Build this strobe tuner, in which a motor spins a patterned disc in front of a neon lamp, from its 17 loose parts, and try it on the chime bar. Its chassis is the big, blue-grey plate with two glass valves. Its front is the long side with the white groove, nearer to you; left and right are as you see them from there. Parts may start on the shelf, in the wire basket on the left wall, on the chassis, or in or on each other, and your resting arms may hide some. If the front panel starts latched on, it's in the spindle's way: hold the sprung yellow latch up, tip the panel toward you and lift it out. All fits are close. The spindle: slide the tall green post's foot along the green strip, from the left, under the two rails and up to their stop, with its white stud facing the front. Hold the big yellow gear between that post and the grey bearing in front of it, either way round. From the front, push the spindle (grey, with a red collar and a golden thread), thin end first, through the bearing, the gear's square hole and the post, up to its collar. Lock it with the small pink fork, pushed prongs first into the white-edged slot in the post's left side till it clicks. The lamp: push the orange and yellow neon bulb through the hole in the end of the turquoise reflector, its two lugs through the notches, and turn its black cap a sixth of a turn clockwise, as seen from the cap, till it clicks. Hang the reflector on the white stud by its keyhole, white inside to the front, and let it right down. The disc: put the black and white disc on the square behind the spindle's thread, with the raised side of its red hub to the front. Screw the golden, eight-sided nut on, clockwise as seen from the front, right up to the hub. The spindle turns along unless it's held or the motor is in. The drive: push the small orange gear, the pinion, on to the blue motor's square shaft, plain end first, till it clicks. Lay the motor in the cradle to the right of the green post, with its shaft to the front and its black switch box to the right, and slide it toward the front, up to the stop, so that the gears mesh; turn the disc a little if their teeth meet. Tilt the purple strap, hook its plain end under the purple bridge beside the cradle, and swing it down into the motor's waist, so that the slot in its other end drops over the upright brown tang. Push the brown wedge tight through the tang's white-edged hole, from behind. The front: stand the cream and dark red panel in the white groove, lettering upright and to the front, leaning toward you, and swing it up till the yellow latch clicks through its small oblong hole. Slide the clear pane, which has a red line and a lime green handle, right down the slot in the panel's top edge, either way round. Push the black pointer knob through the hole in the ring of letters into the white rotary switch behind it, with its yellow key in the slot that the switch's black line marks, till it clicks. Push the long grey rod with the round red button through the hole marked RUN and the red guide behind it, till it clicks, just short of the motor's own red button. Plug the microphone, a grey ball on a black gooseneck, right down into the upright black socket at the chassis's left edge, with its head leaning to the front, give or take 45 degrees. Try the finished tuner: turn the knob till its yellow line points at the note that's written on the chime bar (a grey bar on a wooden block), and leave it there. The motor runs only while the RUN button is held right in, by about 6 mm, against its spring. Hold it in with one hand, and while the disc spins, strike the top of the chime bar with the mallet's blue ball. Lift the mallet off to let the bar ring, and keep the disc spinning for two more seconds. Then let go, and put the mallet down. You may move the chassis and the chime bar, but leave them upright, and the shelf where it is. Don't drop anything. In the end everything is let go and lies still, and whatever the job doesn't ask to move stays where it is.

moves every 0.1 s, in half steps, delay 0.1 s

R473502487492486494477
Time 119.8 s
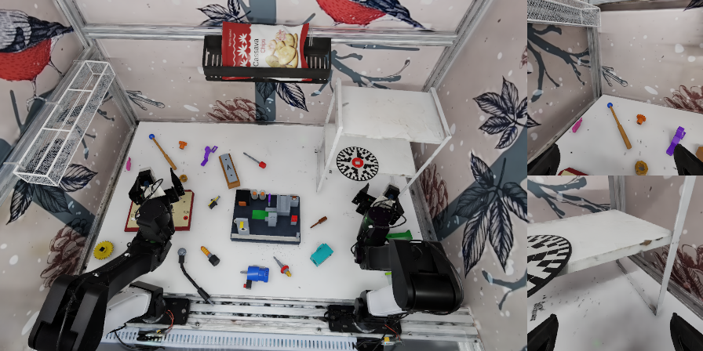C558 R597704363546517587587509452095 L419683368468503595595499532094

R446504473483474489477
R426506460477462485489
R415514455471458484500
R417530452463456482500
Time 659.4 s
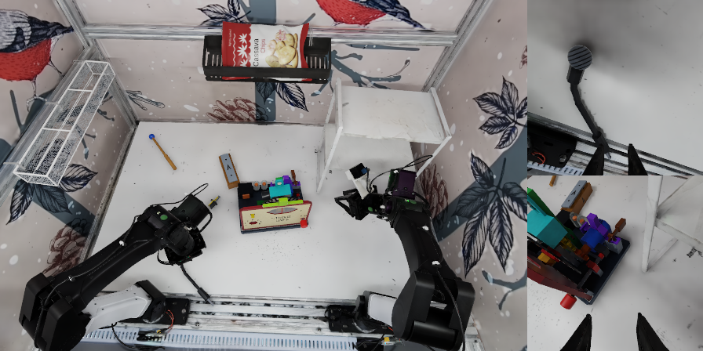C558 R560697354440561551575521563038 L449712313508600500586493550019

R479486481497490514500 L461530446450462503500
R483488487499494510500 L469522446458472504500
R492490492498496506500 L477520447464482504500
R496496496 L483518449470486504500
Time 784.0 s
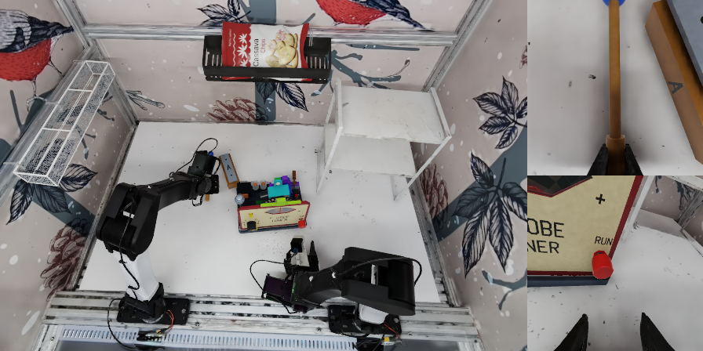C558 R535722327522529593595472486044 L450731386499586552600500503013

hold
L504510498
L504520498
L504524498
L504524500
L504514502500502500520
L504506504502502500520
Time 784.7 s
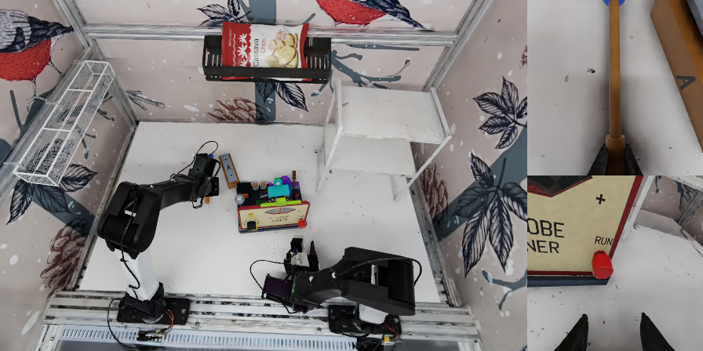C558 R535722327522529593595471486044 L450734385499586551600500503015

L504506502502502500516
L504506498
L502506498
L502506500
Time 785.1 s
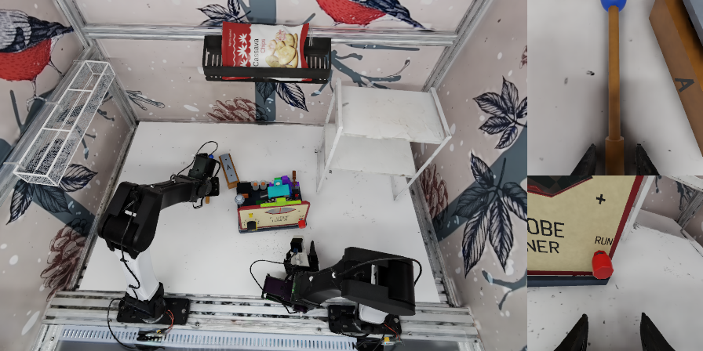C558 R535722327522529593595471486044 L450734386499585552600499503032

L502494492
L503480484
L501468476
L500456472
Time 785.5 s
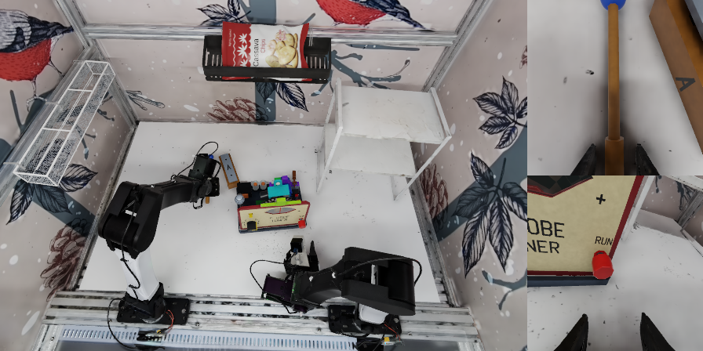C558 R535722327522529593595471486044 L450734385499586552600500502032

L499458478
L499464486
L499434480
L498396470
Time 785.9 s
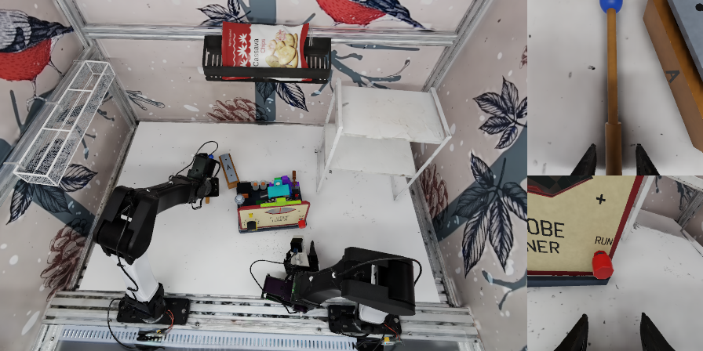C558 R535722327522529593595471486044 L450730383499586551600500502032

L501396476
L502416492
L500460492
L495490488494498502500
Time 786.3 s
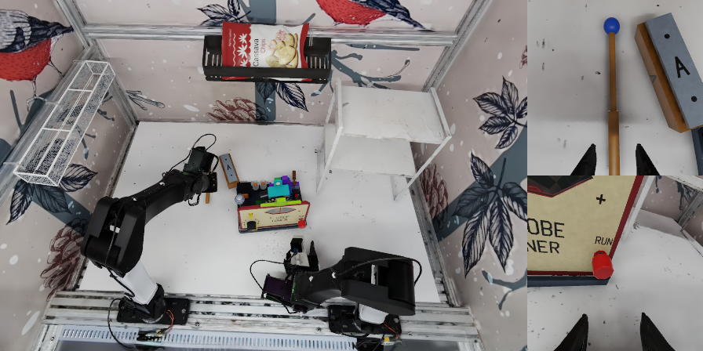C558 R535722327522529593595471486044 L450719381499585553600500502032

L497488490
L500486496
L502482500
L502482504
